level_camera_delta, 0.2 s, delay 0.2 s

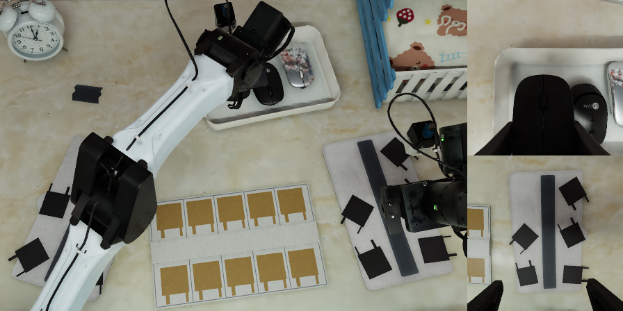R 284 731 232, -7 94 32, 98 1 19, 84. L 3 789 503, -8 86 51, 98 -3 20, 55. Camera 868, 1 92 39, 100 -1 0

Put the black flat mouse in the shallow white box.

R487519510493520506495 L499530501496500502489
